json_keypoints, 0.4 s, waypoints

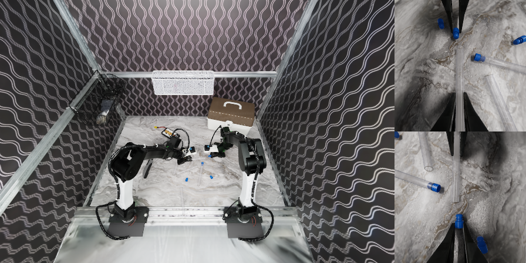R 359 -161 22, -3 53 -85, 99 15 5, 14. L 331 -11 17, 9 -69 -72, -99 -12 -1, 13. Camera -135 -57 891, 63 0 -78, 0 -100 0
{"right": {"points": [362.6, -225.2, 123.1, 342.0, -163.9, 20.6, 375.2, -159.0, 22.4]}, "left": {"points": [319.5, 71.7, 103.2, 314.1, -13.2, 17.0, 347.0, -9.1, 17.2]}}

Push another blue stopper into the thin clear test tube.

{"right": {"points": [358.5, -222.8, 121.7, 339.3, -158.4, 21.8, 359.0, -155.4, 21.8]}, "left": {"points": [320.2, 73.2, 99.6, 319.8, -12.1, 14.6, 339.7, -9.9, 14.7]}}
